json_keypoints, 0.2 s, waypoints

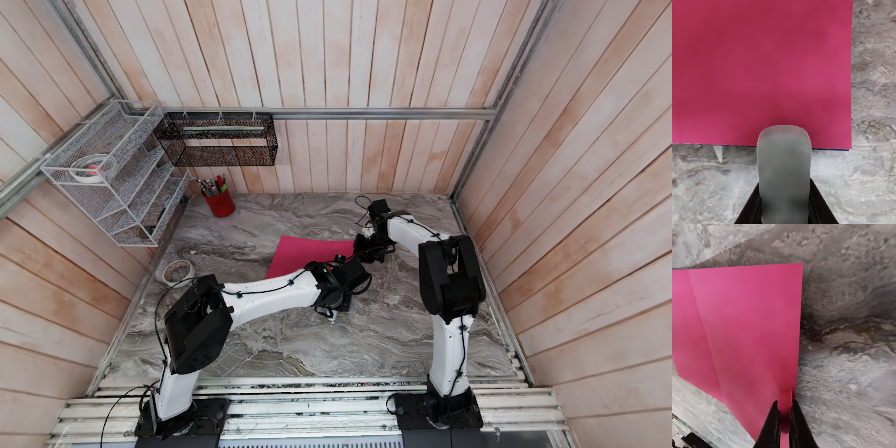R 411 -136 53, 8 45 -89, -18 -87 -46, 8. L 275 -62 53, 33 -7 -94, -22 -98 0, 28. Camera -51 -59 800, 64 -1 -77, -2 -100 0
{"right": {"points": [401.7, -190.1, 159.5, 413.2, -123.2, 59.6, 408.3, -147.9, 46.5]}, "left": {"points": [235.8, -52.9, 166.4, 269.8, -84.8, 53.3, 280.3, -38.4, 53.4]}}

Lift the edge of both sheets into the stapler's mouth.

{"right": {"points": [401.7, -190.2, 159.6, 412.5, -127.0, 57.6, 409.0, -144.4, 48.4]}, "left": {"points": [244.1, -55.1, 161.8, 280.5, -71.6, 48.2, 284.8, -52.1, 48.5]}}
